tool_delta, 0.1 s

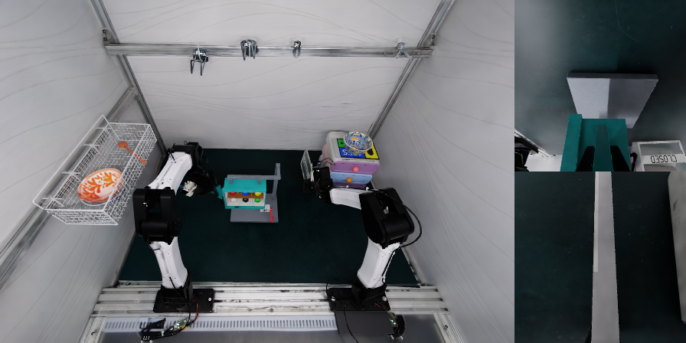R 264 805 603, -6 69 72, 100 8 1, 4. L -163 721 487, 42 91 -2, 0 2 100, 10. Camera 865, 1 76 64, 100 -1 0

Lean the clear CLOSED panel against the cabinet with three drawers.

R506533507492503507496 L500500500500500500490
